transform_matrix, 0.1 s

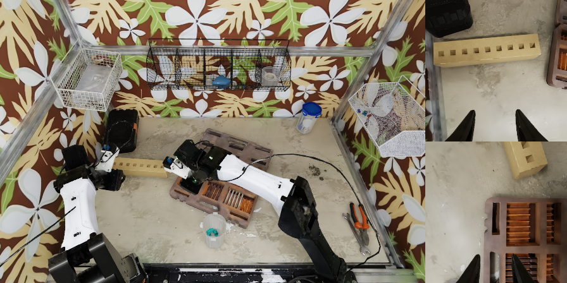R 290 152 134, 19 38 -90, 92 -38 4, 38. L 297 400 170, 56 -11 -82, -17 -98 1, 44. Camera -116 60 885, 63 0 -78, 0 -100 0
right matrix: 0.330 0.924 0.194 0.290 0.843 -0.381 0.380 0.152 0.425 0.039 -0.904 0.134; gripper: 0.038
left matrix: 0.813 -0.172 0.557 0.297 -0.136 -0.985 -0.107 0.400 0.567 0.011 -0.824 0.170; gripper: 0.044

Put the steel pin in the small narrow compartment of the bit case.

done
